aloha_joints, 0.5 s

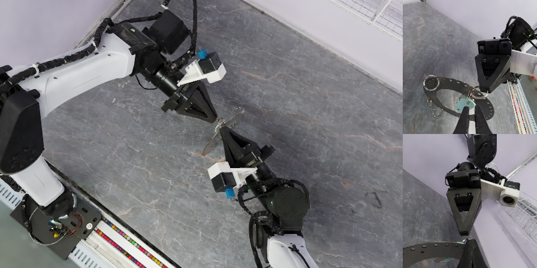R joints 36 115 48 75 -36 -43, 336 65 178, 30 95 10, 61 -28 74, 2. L joints -5 106 77 -48 70 46, 351 115 171, -3 -94 -33, -86 -15 49, 6. Camera 169 7 769, 22 16 -96, 58 -81 0
[-0.094, 1.855, 1.346, -0.835, 1.226, 0.799, 0.07, 0.631, 2.003, 0.831, 1.302, -0.623, -0.753, 0.02]

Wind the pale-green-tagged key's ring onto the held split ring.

[-0.082, 1.932, 1.432, -1.017, 1.274, 0.956, 0.07, 0.544, 2.097, 0.967, 1.321, -0.960, -0.659, 0.00]
